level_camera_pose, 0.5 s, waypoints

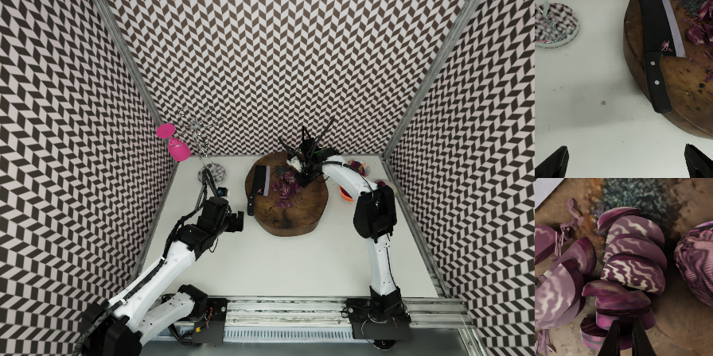R 127 758 582, -24 93 28, 75 -1 66, 10. L -156 710 396, 13 69 71, 99 -5 -13, 93. Camera 882, -2 78 62, 100 2 0
R532690395476593528575499566010 L461678349513569571599495487093

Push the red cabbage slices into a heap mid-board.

R537691389478594525575500566009 L461678349513569571599495487094
